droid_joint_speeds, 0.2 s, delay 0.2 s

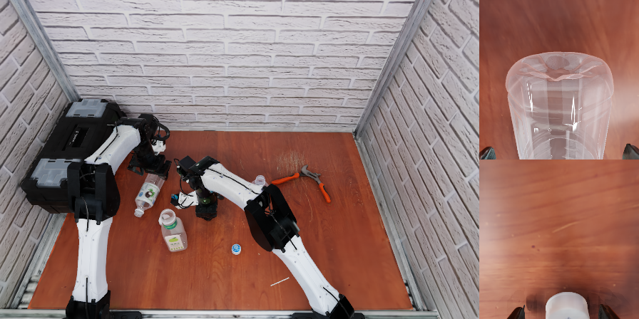R joints 46 144 127 -71 1 -44, 346 46 22, 2 1 -100, 100 0 2, 52. L joints -5 138 124 -75 0 7, 470 251 58, 0 -1 -100, -22 -98 1, 90. Camera -113 -48 891, 62 -1 -78, 0 -100 2

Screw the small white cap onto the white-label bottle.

[0.00, 0.01, 0.02, -0.01, 0.00, 0.00, 0.59, 0.01, -0.02, -0.03, 0.02, 0.03, 0.01, 0.18]
